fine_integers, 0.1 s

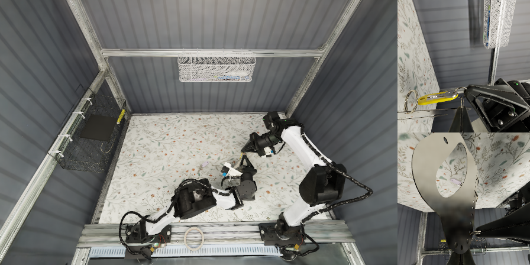R 320 -148 199, 0 69 -72, -100 6 6, 2. L 291 -150 180, 99 -9 8, -9 -9 99, 2. Camera -104 78 900, 61 -1 -79, -2 -100 0
32023,-14821,19868,-17050,18626,7443,151,29123,-15045,18013,12462,10407,12542,163

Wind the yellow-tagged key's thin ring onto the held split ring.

32023,-14821,19868,-17050,18632,7450,0,29328,-14970,18161,12431,10429,12544,0
